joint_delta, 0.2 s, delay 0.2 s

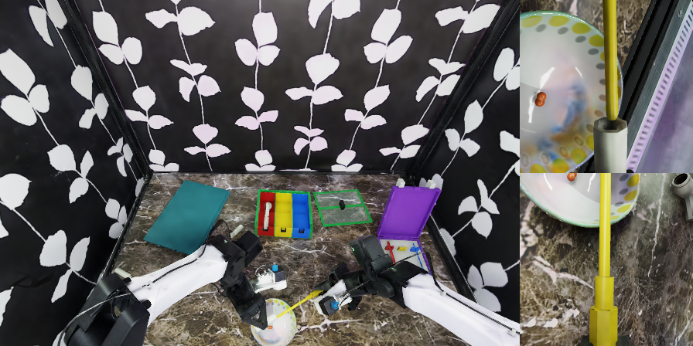R joints 27 73 38 -28 -34 -94, 207 -96 100, 10 68 -73, 76 42 49, 14. L joints -39 90 58 -63 40 19, 124 66 113, -45 -47 -76, -66 -40 64, 15. Camera -60 57 836, 70 2 -72, 2 -100 -1

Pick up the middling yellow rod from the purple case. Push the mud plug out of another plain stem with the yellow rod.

R503501500501499500486 L491523517512503487485
